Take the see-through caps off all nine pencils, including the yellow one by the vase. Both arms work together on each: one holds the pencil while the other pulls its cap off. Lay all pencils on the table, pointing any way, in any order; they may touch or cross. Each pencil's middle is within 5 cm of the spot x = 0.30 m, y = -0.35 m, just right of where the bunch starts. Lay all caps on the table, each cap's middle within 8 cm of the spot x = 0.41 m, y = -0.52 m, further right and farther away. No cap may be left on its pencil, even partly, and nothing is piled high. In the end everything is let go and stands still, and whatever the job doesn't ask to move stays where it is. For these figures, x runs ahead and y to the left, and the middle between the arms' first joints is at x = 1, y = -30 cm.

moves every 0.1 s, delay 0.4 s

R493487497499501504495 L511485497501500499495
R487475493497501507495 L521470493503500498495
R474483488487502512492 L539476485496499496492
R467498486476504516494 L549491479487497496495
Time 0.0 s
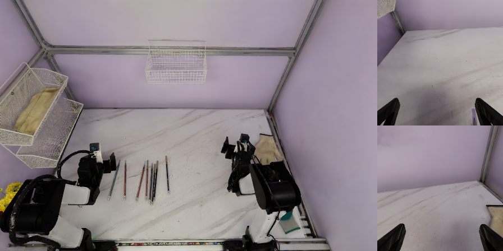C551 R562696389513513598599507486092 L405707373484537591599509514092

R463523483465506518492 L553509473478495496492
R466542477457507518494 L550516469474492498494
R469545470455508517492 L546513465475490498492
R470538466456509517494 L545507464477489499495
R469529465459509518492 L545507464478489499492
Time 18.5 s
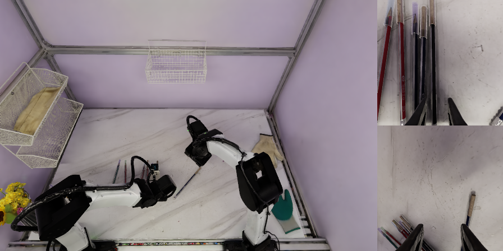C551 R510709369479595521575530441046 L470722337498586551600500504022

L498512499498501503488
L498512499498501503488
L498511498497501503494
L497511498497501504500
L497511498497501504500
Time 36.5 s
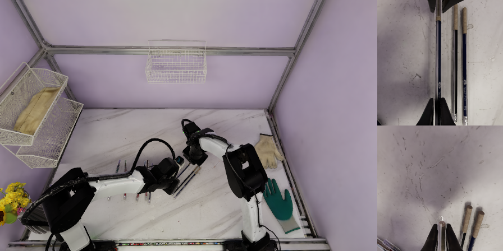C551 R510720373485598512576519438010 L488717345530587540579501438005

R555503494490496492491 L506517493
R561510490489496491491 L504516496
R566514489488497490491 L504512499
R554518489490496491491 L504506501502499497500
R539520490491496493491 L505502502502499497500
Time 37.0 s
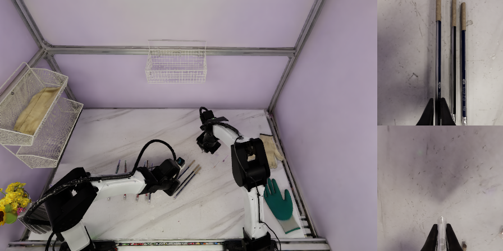C551 R526718387488598513575518436010 L489719344529587539578501438005

R521518491493496495491 L504500501502499498514
R510516491494496497491 L504499501501499498505
R506511492495497498514 L505490502503499496500
R505507493496498499508 L506481504504499494500
R504498496499498499514 L503470503505495493508
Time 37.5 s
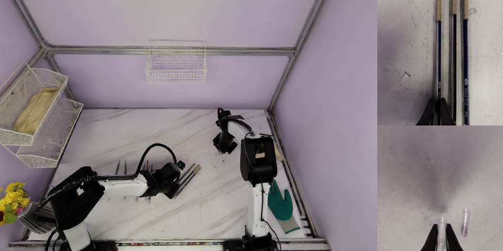C551 R547722386497600504576505435010 L489724343529588538578501437008

R504490498501499500506 L500459503506491491508
R498477496503499501511 L485463498505481493509
R492464495504499503507 L469476493502472496505
R470456490506499506511 L455494488499466500500
R450454485507499509508 L448504486497463501500
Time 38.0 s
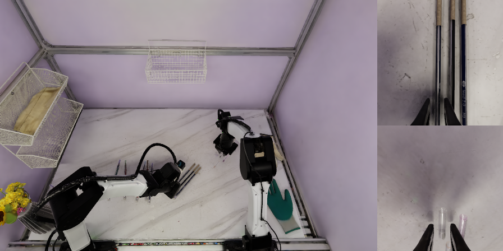C551 R548724385499600502577502436023 L490721344531586540579500439016

R431465480508499511511 L447508487498461502500
R426477476506500512508 L447509488499460501500
R427489477506502512500 L456506492501465500500
R429494482507503512500 L463504494502470500500
R441494487507504511500 L475500497503479500500
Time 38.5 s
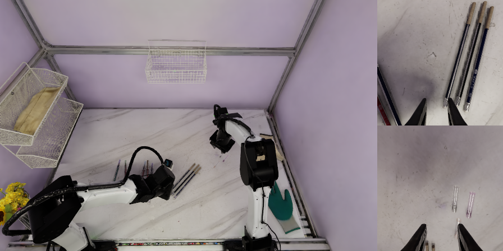C551 R539713385496599510578510439040 L479717339520586548594497466022

R452492492507504510500 L484497499503485499500
R469491498506505509500 L489496500503490500500
R481491500504504507500 L492495501503494500500
R491491501503504505500 L493495501503496501500
R496492500502502504500 L493495501503497502500
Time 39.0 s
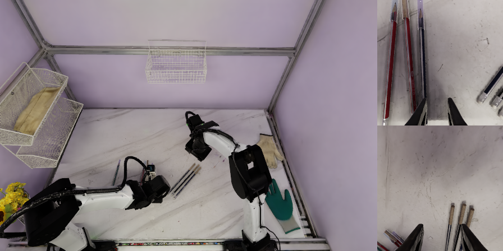C551 R510711374485598515579521443046 L467722335501587549600498501022

R498492499502501503500 L493495501503498502500
R498492498502500503500 L493495500502498502500
R499493498501500503500 L494495500
R499493497 L496496500
R498493498 L498497500
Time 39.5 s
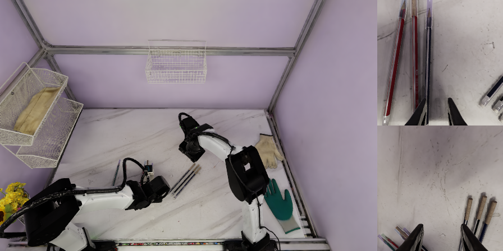C551 R504711375482596519576526440046 L466722335499587550600497507022

R499495499
hold
hold
hold
hold
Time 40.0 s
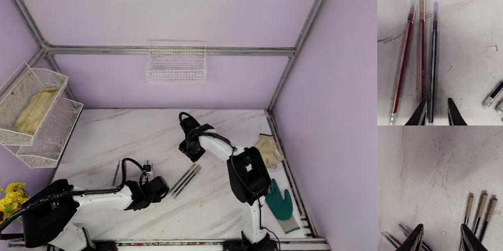C551 R504709374480596520575529441046 L464721335497586551600498508022

hold
L500505499499500501500
L498510498498501503500
L497513497498500504500
L496516497497500505500
L495518496496500506500
L494518497496500505500
L495515497497500505500
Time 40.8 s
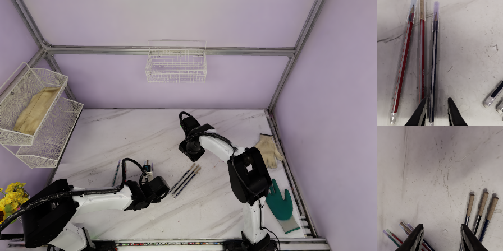C551 R503709374479596520575529441046 L464721335497586551600499508022

L496513498497500504500
L496512498498500504489
L497511498498500503489
L497511498498500503487
L496510498498500503493
